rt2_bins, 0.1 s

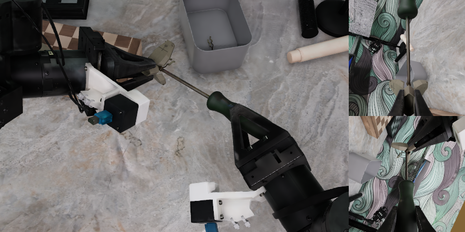R 240 -93 249, 91 40 -9, -10 43 90, 23. L 332 30 221, 30 -87 -39, -49 21 -85, 14. Camera 56 2 630, 44 -3 -90, -2 -100 2

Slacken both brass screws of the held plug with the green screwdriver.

0 123 122 128 142 146 125 255 129 129 128 128 128 129 255
